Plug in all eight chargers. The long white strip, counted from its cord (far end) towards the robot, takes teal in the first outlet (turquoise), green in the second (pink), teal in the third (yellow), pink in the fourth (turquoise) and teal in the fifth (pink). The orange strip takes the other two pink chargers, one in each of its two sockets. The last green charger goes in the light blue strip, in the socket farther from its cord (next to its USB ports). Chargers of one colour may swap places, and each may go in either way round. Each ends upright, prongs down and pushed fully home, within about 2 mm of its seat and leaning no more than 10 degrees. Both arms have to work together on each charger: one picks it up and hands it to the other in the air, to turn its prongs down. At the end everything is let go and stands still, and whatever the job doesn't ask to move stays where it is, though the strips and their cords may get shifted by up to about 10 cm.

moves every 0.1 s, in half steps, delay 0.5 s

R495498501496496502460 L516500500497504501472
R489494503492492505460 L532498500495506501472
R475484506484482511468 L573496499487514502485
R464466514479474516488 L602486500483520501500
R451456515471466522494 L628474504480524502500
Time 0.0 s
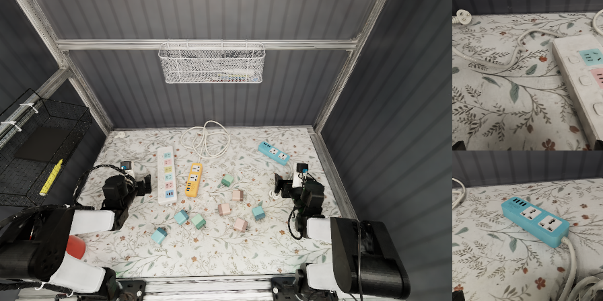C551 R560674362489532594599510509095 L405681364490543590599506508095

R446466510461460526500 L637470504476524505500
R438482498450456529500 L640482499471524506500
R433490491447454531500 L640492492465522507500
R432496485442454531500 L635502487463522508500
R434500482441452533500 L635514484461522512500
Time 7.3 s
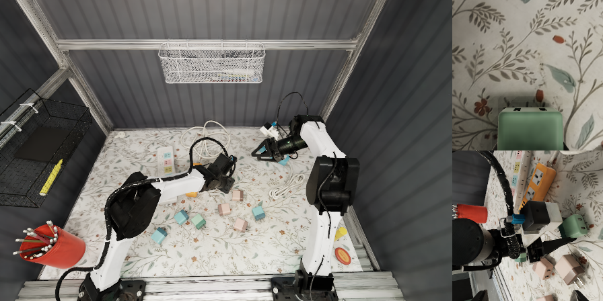C551 R526654369413549496545583533061 L500697365529585543583500445039

R457508502491502511500 L530366520546524450490
R463500504493502512500 L529380517541522459490
R468500502495504513500 L527390514535518465490
R477502500494504510500 L522404510528514472490
R485502498495502509500 L515418509521510480490
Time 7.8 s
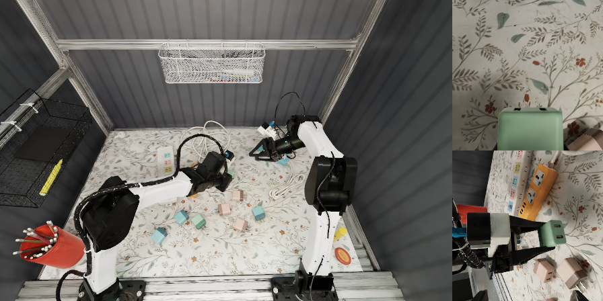C551 R523654370413549495545583533061 L500681364545572552578495438039

R489492498498502508500 L509430508516508484490
R492490498499502506500 L506438506514506488490
R492492498499502506500 L506438506514506488490
R492492498499500506500 L504440505513506489490
R493492496499500506500 L504446505512504488490
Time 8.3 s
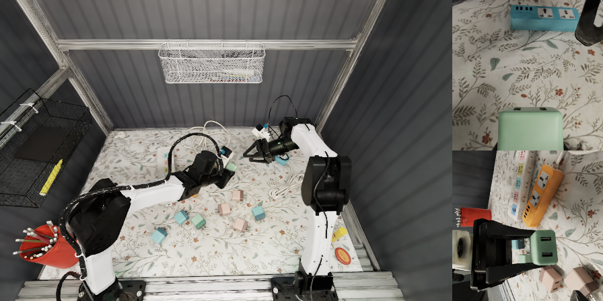C551 R518656370412546495543585530061 L503672365560556557572492431039

R493490496 L502464504509504493490
R496494495 L502486501
R499496497 L501506498
R501494498 L501512498
R500494500 L498510499
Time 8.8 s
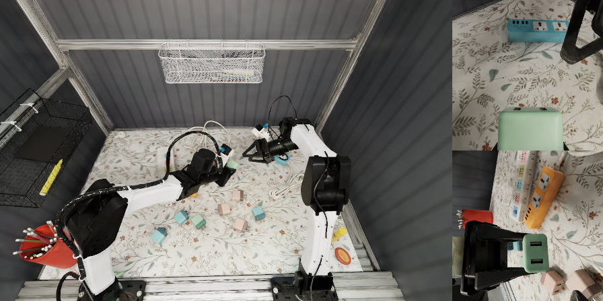C551 R518656370411545495542586529061 L504667366563551558571492430039

R502494501 L498510499
R502494501 L498510499
R500494500 L498510499
R500494500 L498510499
R502494501 L498510499
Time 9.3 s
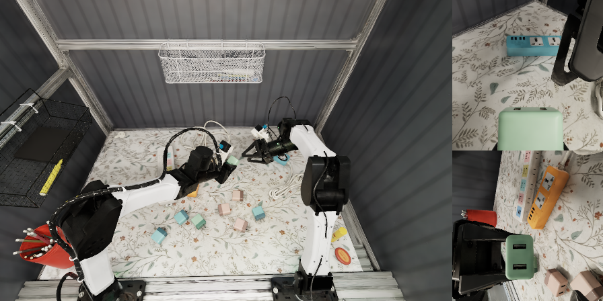C551 R517656370410543494540587528061 L504663366566547559569493428039

R500494500 L498510499
R500494500 L500510500
R500494500 L500508500
R500496500 L500508500
L500506500
L500506500
L500506500
L500504500
R488504500 L499504502
R477508500 L500504500
R469512501 L500504500
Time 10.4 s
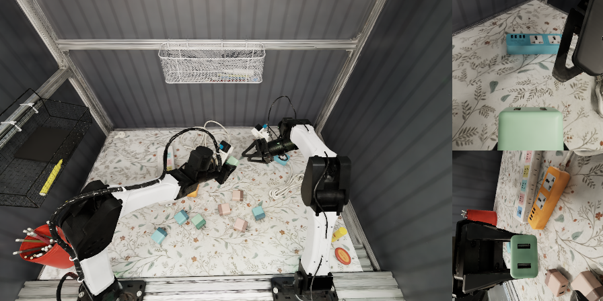C551 R517655370410543495540587529061 L504663366566548558569493428039

R466518499 L500504500
R469522501 L499504502
R473524503 L499504502
R475522504
R475520504
R476520502
R477520503
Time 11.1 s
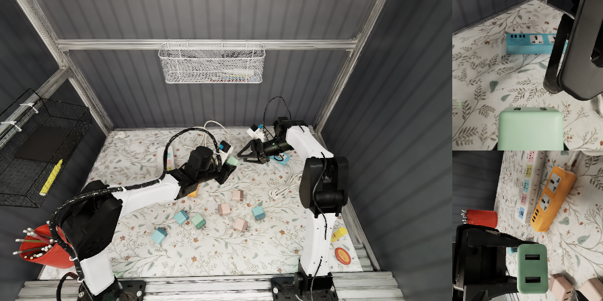C551 R512656369410543494540587529061 L504664366566548558569493428039

R486516504
R494512506
R500510504
R502510504
R502510501
